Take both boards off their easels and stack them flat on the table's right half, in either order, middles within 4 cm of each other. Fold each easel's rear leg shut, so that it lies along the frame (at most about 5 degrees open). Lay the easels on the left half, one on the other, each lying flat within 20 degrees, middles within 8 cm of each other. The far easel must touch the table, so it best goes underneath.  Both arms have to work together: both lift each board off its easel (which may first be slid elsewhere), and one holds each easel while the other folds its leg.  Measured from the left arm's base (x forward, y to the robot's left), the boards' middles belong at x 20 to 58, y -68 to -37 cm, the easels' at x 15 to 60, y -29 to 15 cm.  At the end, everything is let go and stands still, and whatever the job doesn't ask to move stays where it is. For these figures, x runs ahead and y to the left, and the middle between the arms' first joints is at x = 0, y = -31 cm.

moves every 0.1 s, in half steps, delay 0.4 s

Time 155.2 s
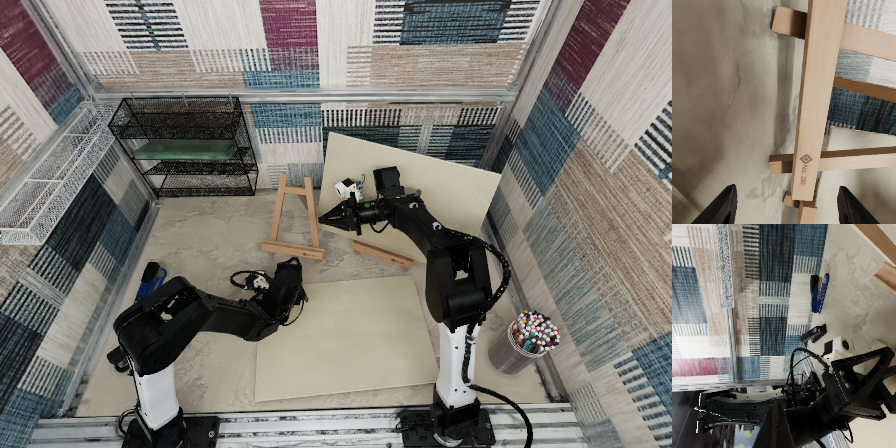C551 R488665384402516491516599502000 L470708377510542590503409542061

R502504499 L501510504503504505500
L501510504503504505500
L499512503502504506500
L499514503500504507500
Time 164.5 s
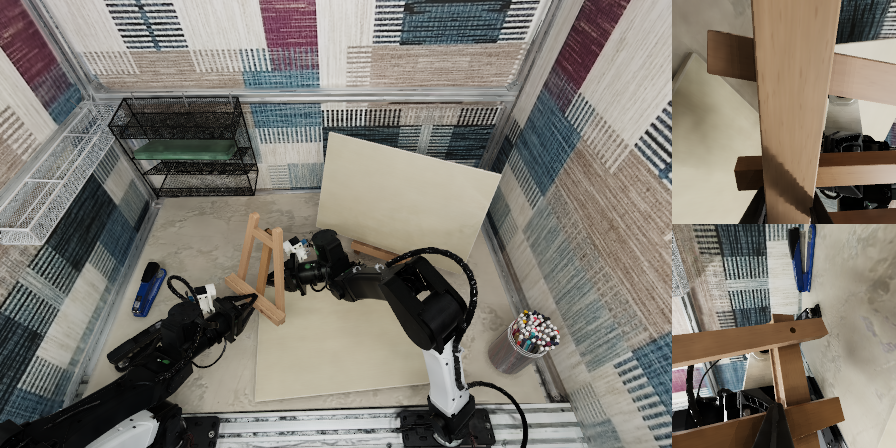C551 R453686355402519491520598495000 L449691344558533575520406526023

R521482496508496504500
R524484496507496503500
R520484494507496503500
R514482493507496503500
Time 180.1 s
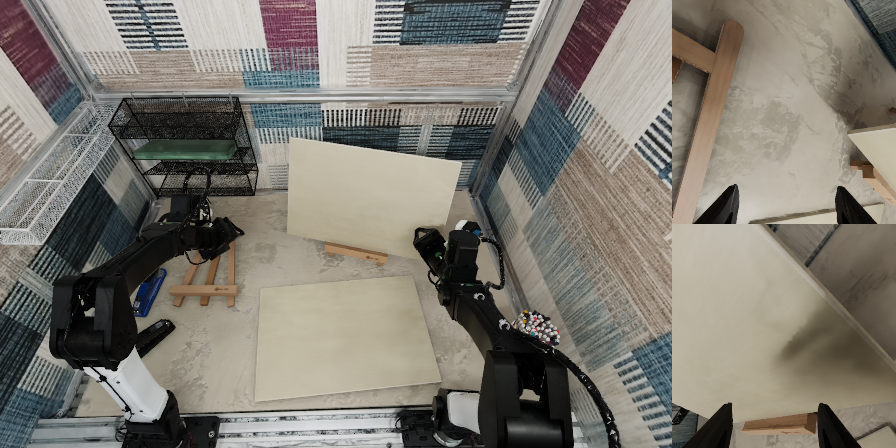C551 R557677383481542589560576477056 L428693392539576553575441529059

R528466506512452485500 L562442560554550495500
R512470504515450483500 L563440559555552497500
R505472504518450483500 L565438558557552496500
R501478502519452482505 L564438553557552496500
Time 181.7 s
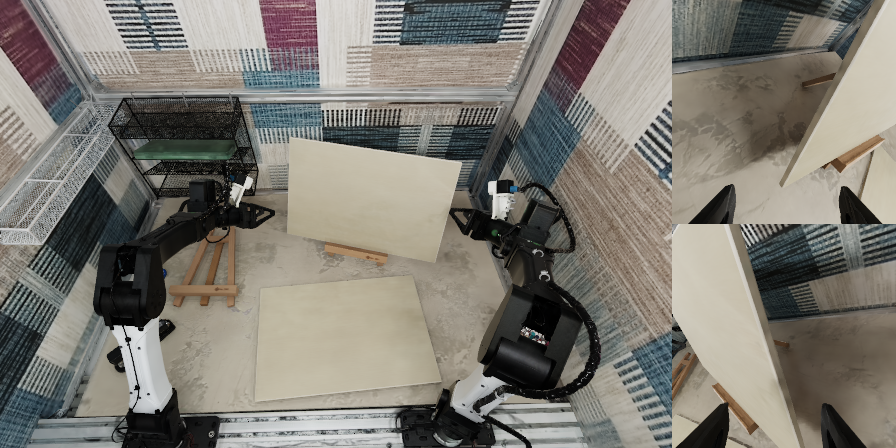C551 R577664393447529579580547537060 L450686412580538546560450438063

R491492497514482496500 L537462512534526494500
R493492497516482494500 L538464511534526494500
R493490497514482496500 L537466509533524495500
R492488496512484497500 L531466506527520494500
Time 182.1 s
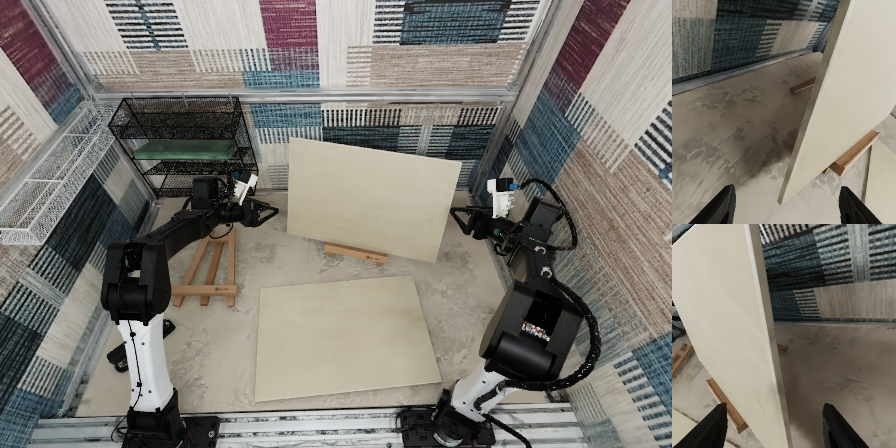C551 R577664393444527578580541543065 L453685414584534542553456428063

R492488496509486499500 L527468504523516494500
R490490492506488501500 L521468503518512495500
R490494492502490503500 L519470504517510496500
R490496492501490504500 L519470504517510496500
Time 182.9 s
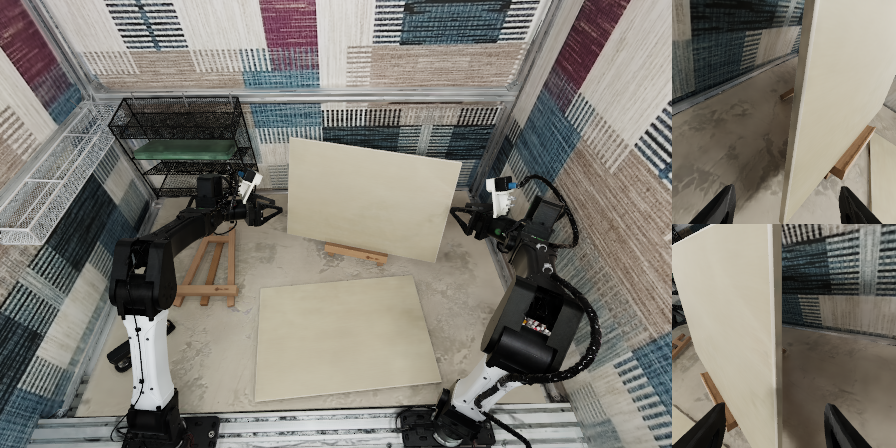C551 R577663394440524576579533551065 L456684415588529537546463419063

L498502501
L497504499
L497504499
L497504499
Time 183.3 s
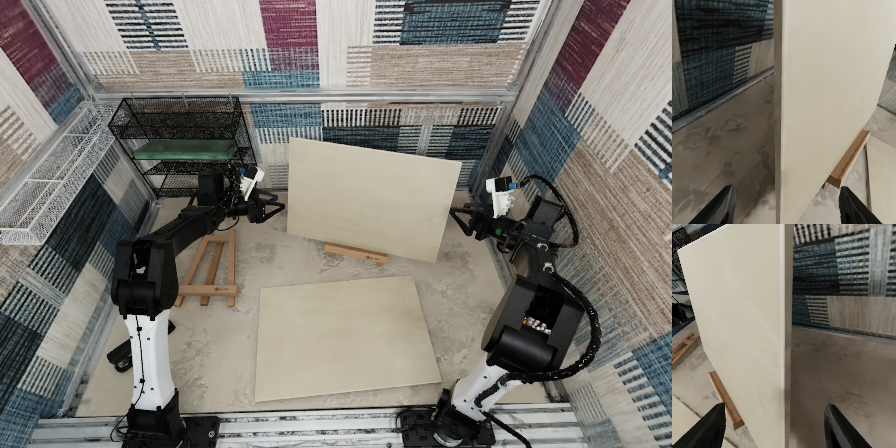C551 R576663393438523575577534554065 L458680416590525535542468415063

L497504499
L497504499
L497504499
L497504499
L497504499
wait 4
R487504516501502497495 L521508506500500500495
R473508532501502497495 L541514511501500502495
R465512548501502497492 L557518520501500502492
R457516555501502497492 L568514529503500501493
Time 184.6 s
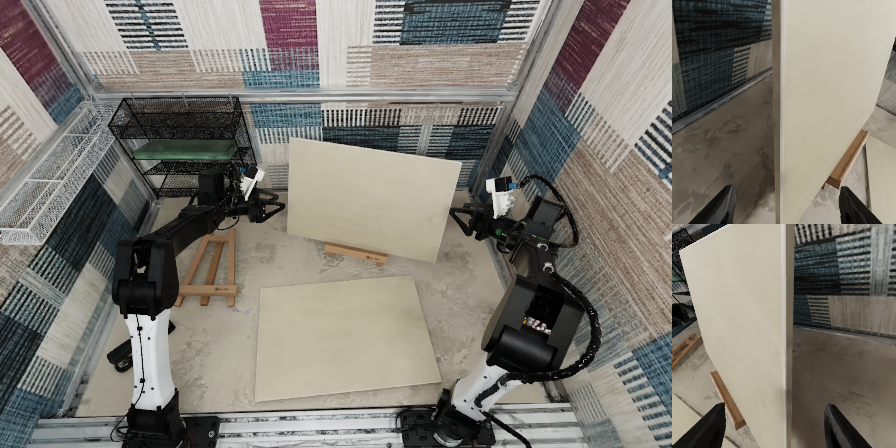C551 R576663393438523575577535554065 L458680415590525535542467415063

R475508541502504499494 L547498527504498499495
R493496526505506497500 L522486522506494498500
R504486514507506496492 L502480518506494498492
R504486509507504496495 L497480517506494498495
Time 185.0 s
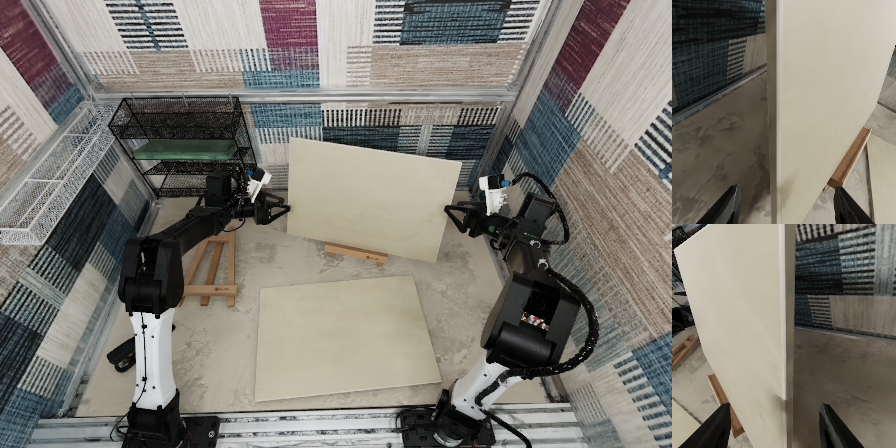C551 R571665398437524574576536554055 L465685416591527532540466415054

R503488505505502497492 L497480514506494498492
R503488505505502497492 L497480514506494498492
R502490503505502497492 L496482512504496499492
R499490503503500498492 L498484508504498499492
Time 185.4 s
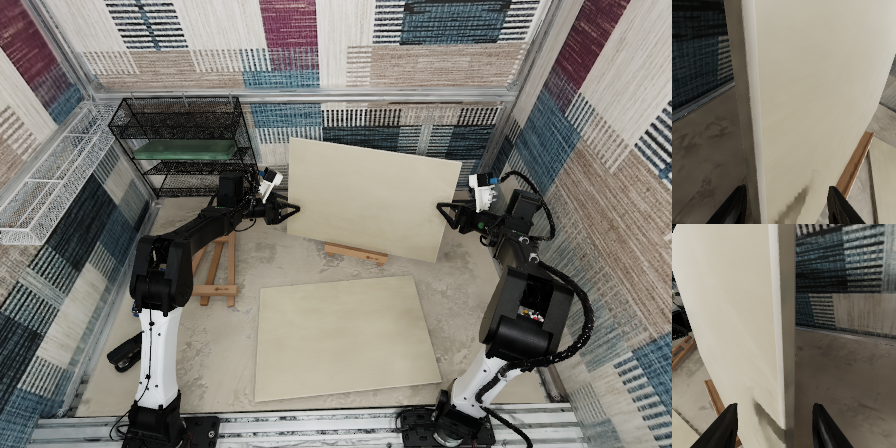C551 R569666401438524574577537553046 L469686417591527532540466415046

R501492502503500498492 L499488506503498501492
R500492500502500499492 L498498501500500500492
R500496500502500499492 L497502499500500500492
R499496498502500499492 L499500498500500500492
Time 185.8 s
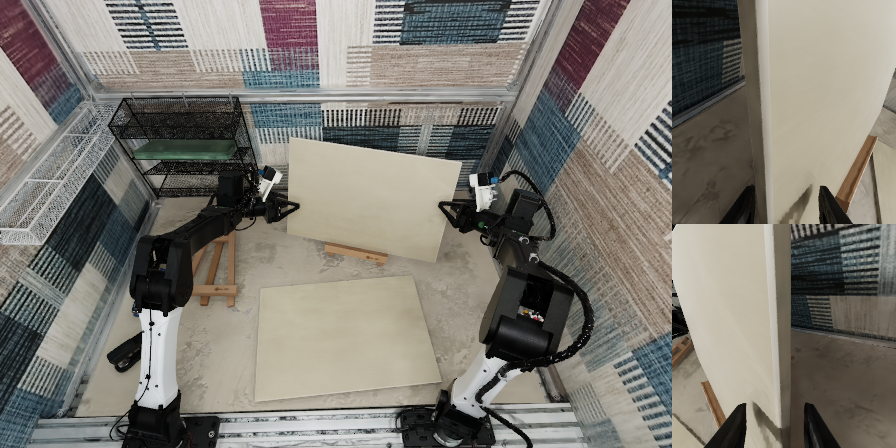C551 R570666401439524575578535552036 L469684418591526534541468415036

R499496498502500499492 L499500498500500500492
R499498498500500500492 L499502498500500500492
R499498498500500500492 L499502498500500500495
R499498498500500500492 L499502498500500500495
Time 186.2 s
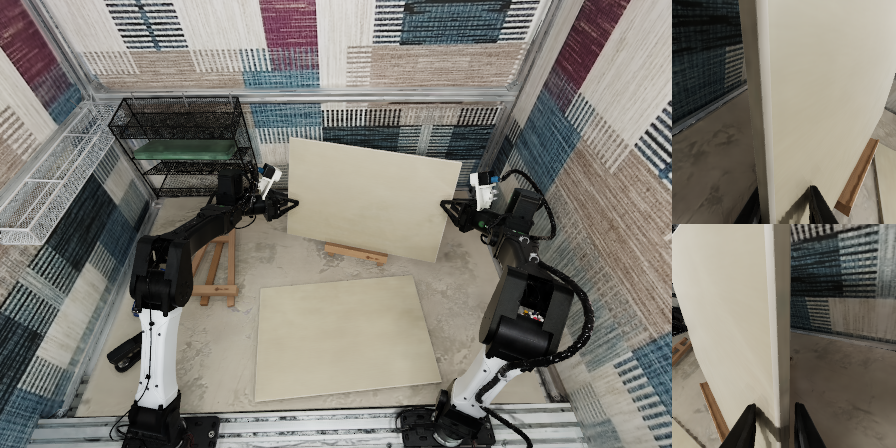C551 R570665401439524575578535553024 L469683419590525534541468415024

R499498498500500500495 L497502499500500500506
R499498498500500500495 L498502501
R502484503500500500506 L501486504
R503468508 L501470509
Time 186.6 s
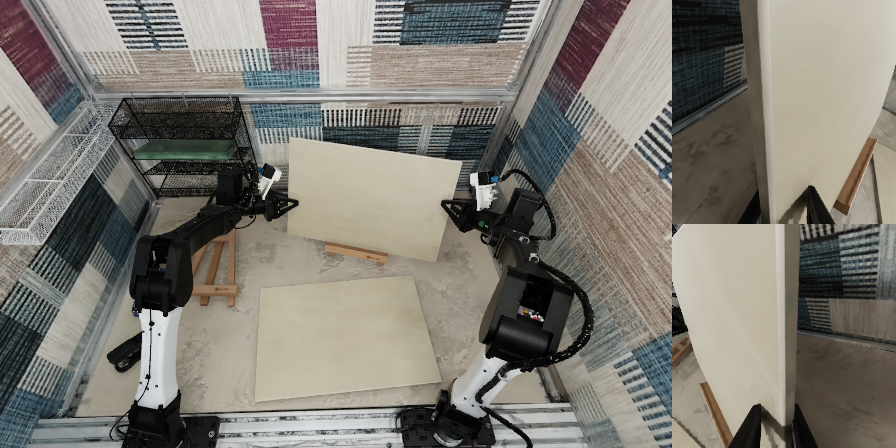C551 R570665401439524575578534553020 L469683419591525534541468415024

R503442508498500501500 L500444507498500501500
R502420506498500501500 L499418506499500503500
R498410489488500503500 L494404484491500504500
R493408471477500506500 L489398462481500508500
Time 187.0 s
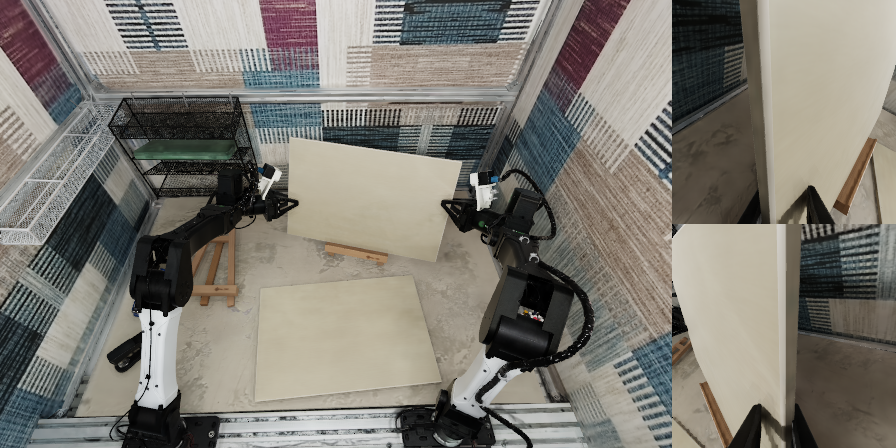C551 R570665401438524575578535553020 L469683418591526534541466415024

R484452458471498507500 L482438437475498509500
R478498450468496509500 L475466423475494509500
R474538447467494508500 L469500415478494510500
R481546460471494507500 L476510435482494509500
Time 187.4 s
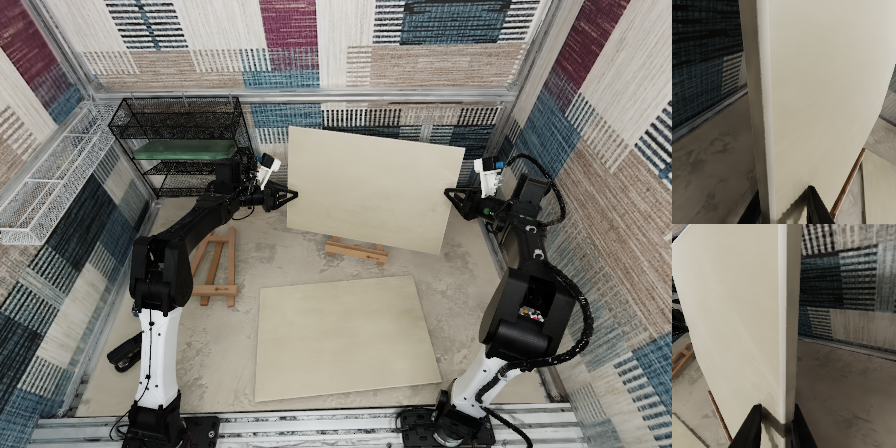C551 R570653403438527574577537551019 L469674418591528531540461417023

R482548462473494506500 L479512440484494508500
R482550459473492506500 L477512436486492507500
R479554454471492507500 L474512426484492508500
R481548460476492507500 L477500441490492507500
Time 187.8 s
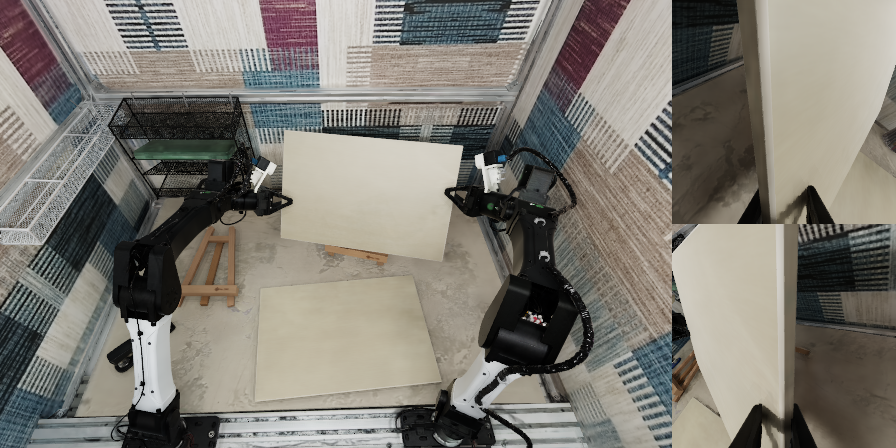C551 R568654397436535568575547546019 L466675407589536527543450425023

R483544463478492507500 L481494453494492506500
R484540465480494506500 L482492459496492505500
R485538467482494505500 L483490461496494505500
R486534471484494506500 L486488468499494506500
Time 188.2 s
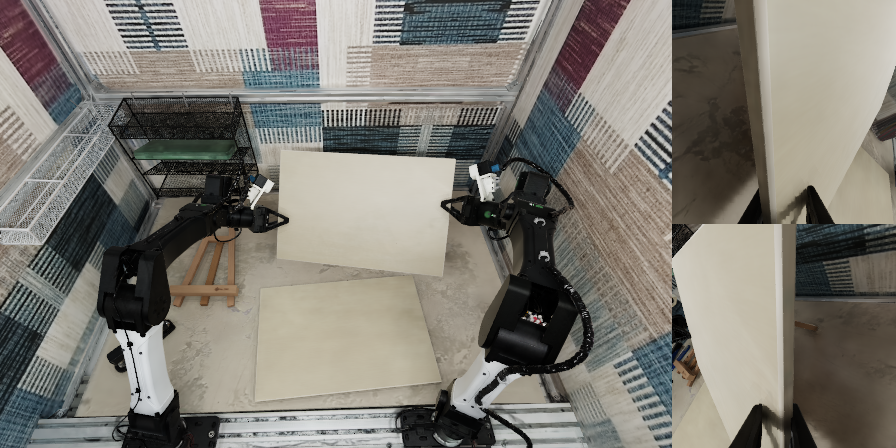C551 R566660392434542562574553542019 L463681396588542524546441434023

R488530474486494504500 L487484477501494504500
R489526476487494506500 L488482479502494503500
R488526479489494505500 L489480483503494505500
R489526481489494505500 L490480485505494504500
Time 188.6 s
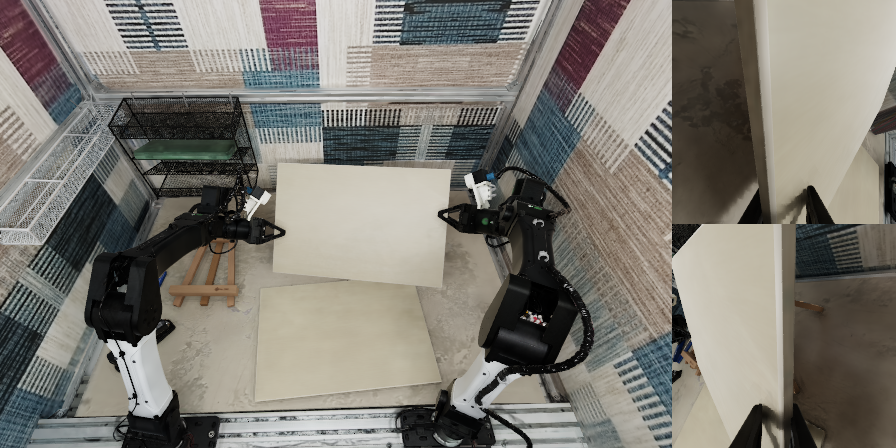C551 R564664388433546558573556539019 L461684389587544522548437439023

R489526481489494505500 L489480488505494504500
R489526481489494505500 L488482486503494505500
R492524484490496507500 L490480492505496504500
R491522487492496506500 L491478497508496504500
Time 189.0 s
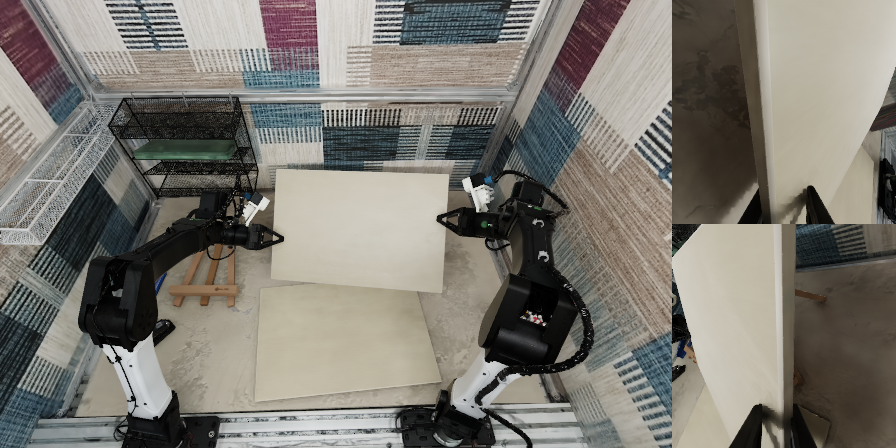C551 R564665386432548555572558538019 L461685385587545522549435442023

R492522488493496507500 L492478498508496504500
R492520488493496507500 L493476500508496504500
R493518490494496506500 L493476500508496504500
R493518490494496506500 L491476501508496504500
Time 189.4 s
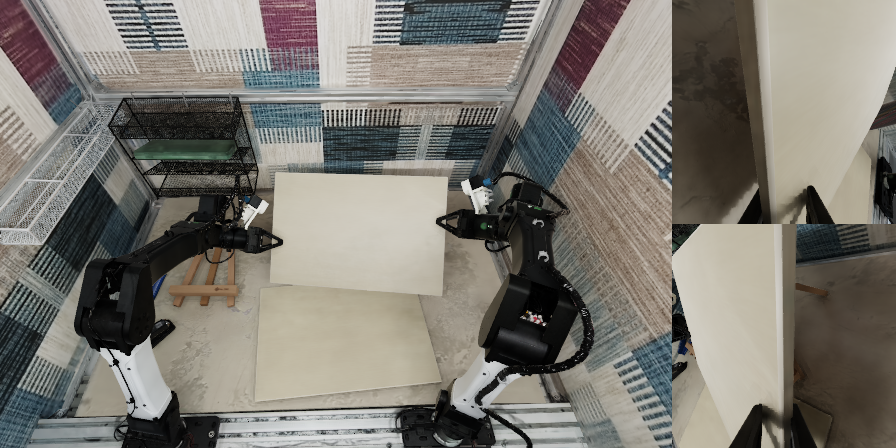C551 R563666385432549554572559538019 L460686383586546521549434443023

R493518490494496506500 L492476503508496504500
R494516492493498504500 L496480505507498503500
R496514493493498504500 L497486507506498501500
R497508495494500502500 L500490507
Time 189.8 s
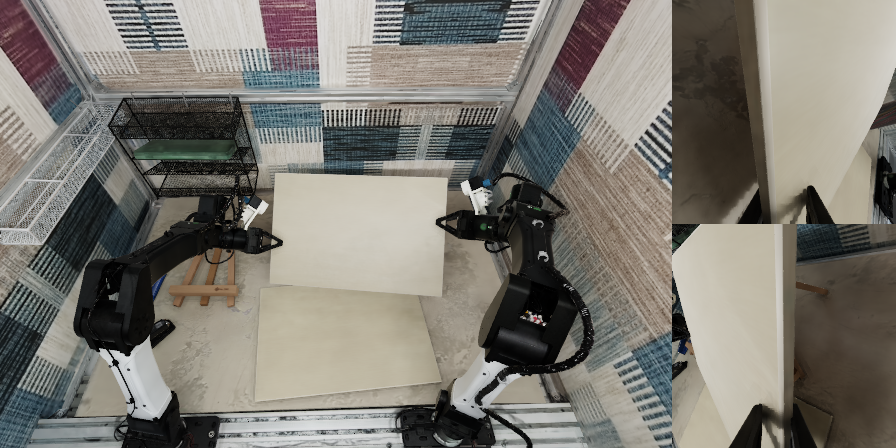C551 R563666385431549554571559538019 L460686383586547522550435443023

R497504495 L500492507
R498500497 L502492506
L502492506
L503492505
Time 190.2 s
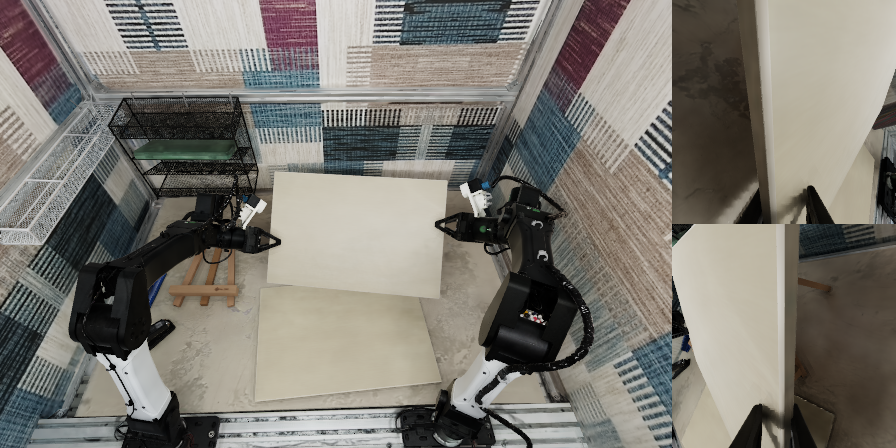C551 R563668384430549552570560538019 L459684382585548523552436443023

L503492505
R496516486491498501500 L498508479494498499500
R491534472482496502500 L492522452486496500500
R488552460473494503500 L489538426477494501500
R488550465476496504500 L491538436479494502500
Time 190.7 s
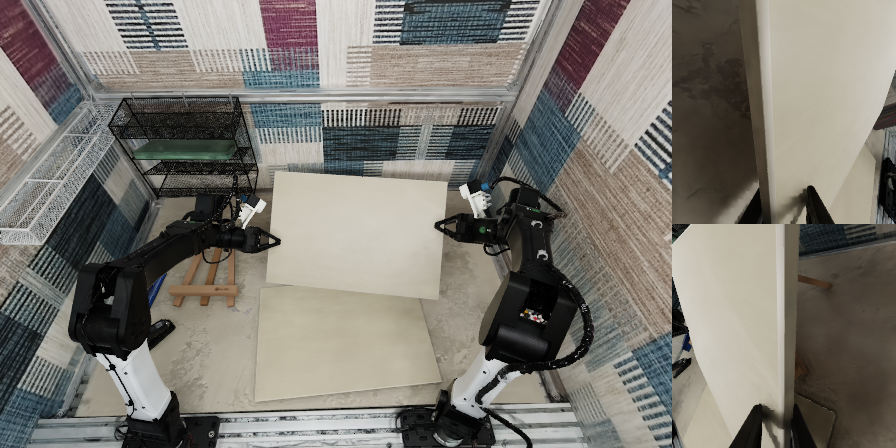C551 R563669384430549552570561537019 L459684383585548524552437443023

R491550461475494502500 L492540433477496501500
R491550458475494502500 L493542428474496501500
R488552450472492502500 L493544413471494500500
R489544459477494501500 L494538427476496499500
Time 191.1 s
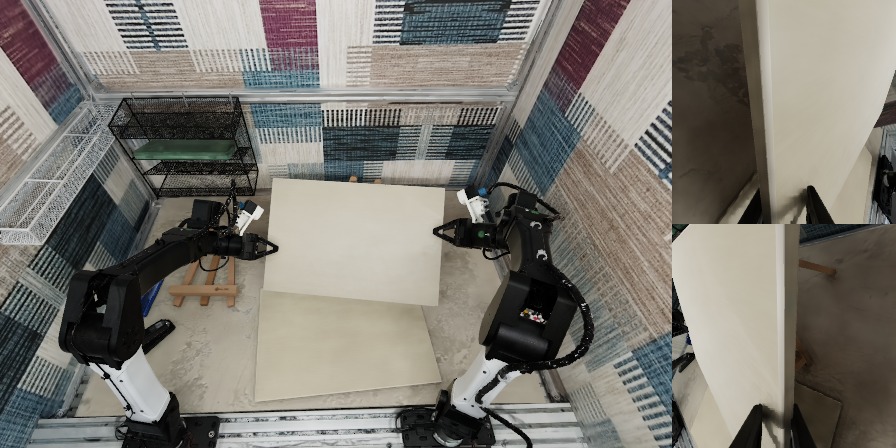C551 R561673379428552546568565534019 L457687375583550523554433449023

R490544456477494501500 L498536425474496501500
R492544452474492501500 L497538420472496502500
R491552443469492501500 L498542403468494499500
R493542454474492501500 L499538419471496500500
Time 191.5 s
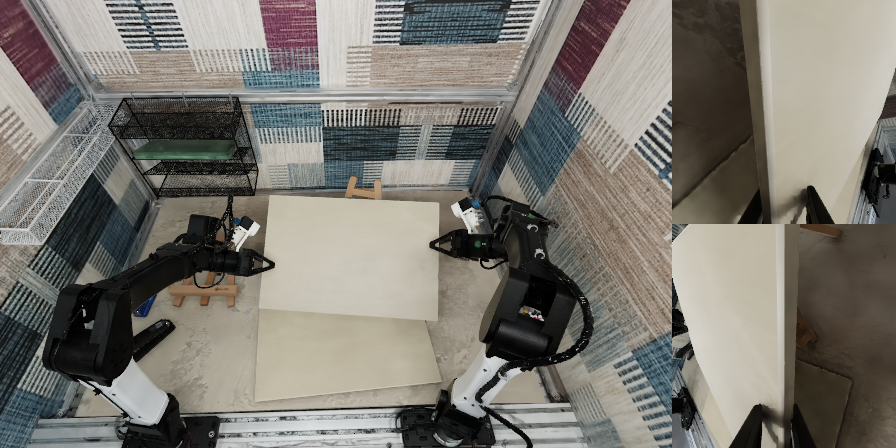C551 R559680373426555538566569529019 L455691364582553521557429458023

R494546451473492499500 L500540418469496501500
R496546450473492499500 L501542415468496499500
R493556440468492499500 L500548396464496500500
R494546448471492500500 L503542414468498499500
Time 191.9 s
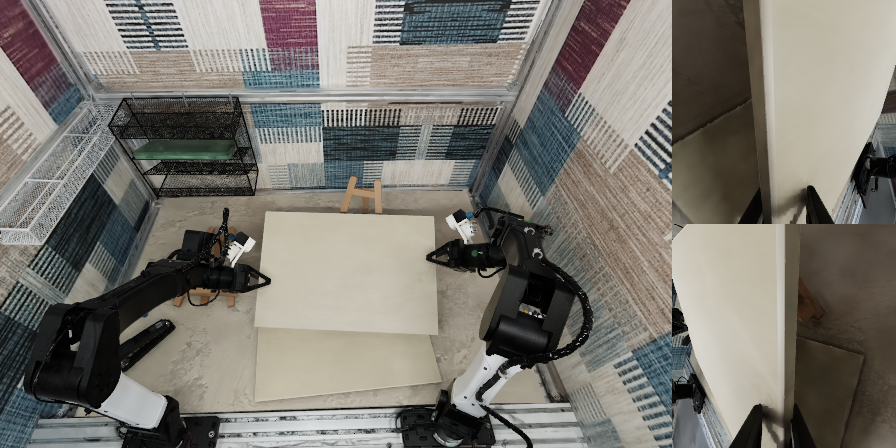C551 R557685367424558529564573524019 L454694354581555520559426467023

R495550453471492500500 L504542416467498501500
R494554451468490499500 L505546410464496500500
R490566442464490500500 L501556393458494499500
R493554450468490499500 L502548410463496498500
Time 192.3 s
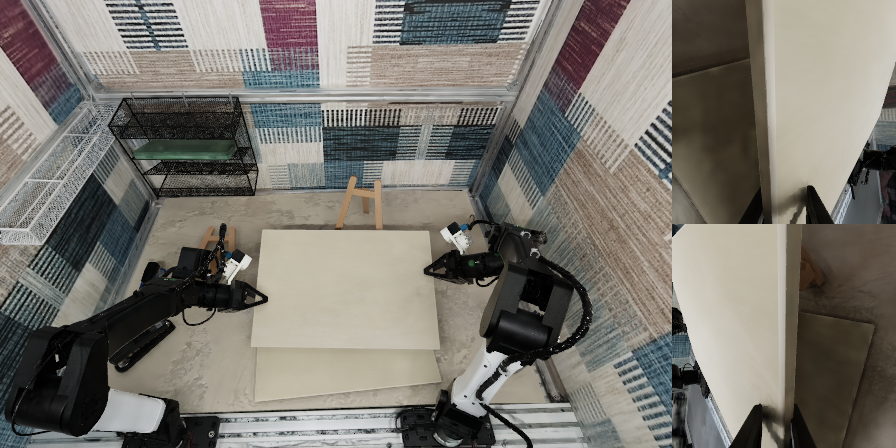C551 R556692361423560519563575518019 L453697343580558517560423478023

R495562460473492499500 L504558423466498499500
R496570469476492499500 L505568432467498501500
R495588467473492499500 L503584426466498499500
R495568474480494499500 L503568440471500500500
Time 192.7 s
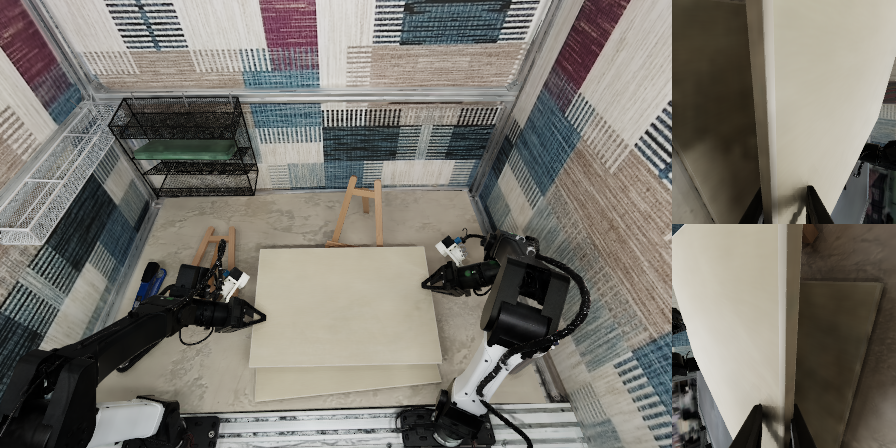C551 R555700354421561508562578511019 L452702332579559514561421490023

R497550485489496498500 L503558457478502500500
R501534494495496496500 L504550471486504500500
R499526496496498498500 L504544473486504500500
R499520491494498499500 L503536469486504500500
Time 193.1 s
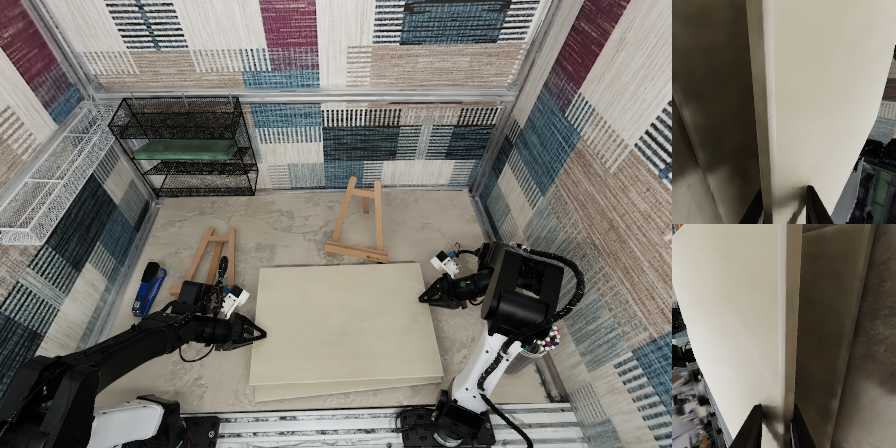C551 R554711350421561499561579504019 L452710325579561511561421500023

R498512489493498500500 L502528467484506501500
R498508489492498498500 L502526467486506500500
R501504490492498498514 L499522467484506501514
R503500491492498498512 L497518466483506499508
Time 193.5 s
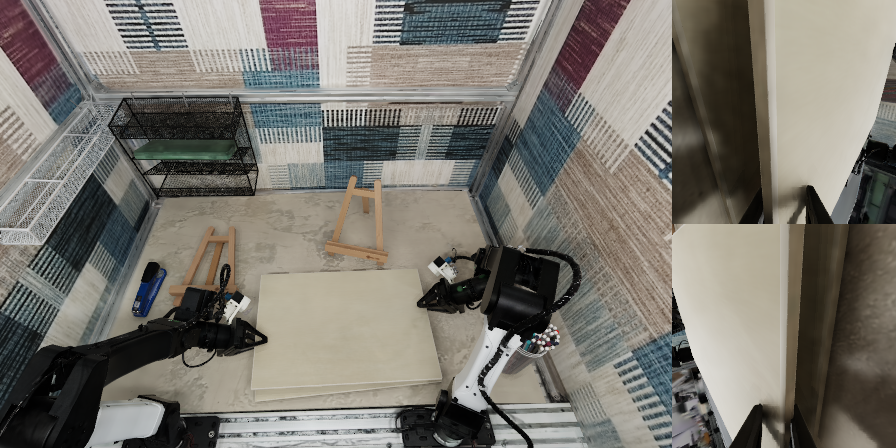C551 R555714350421562500562579505019 L452713326579560511561421500022

R521498496493498500506 L477516462483506499500
R539494501495500503500 L459514457484508498500
R548464504 L451484456483508497500
R555436504 L458448451483512492500
